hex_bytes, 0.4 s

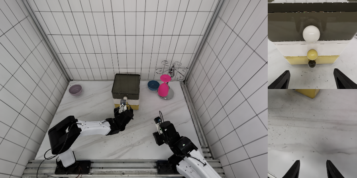R 149 777 298, -27 79 56, 90 0 43, 50. L -66 767 469, 6 41 91, 100 1 -7, 79. Camera 902, 0 76 65, 100 0 0

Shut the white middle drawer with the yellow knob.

done
